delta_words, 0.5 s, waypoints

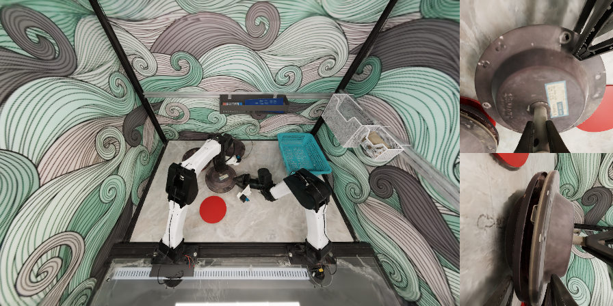R 38 742 409, -91 29 31, -27 -96 11, 35. L -50 673 436, -1 100 0, 30 0 -95, 15. Camera 795, 0 76 65, 100 0 0

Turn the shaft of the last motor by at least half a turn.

R left 1 up 5 away 1 tipaway 1 tipleft 1 close 1 L near 1 ccw 29 close 15
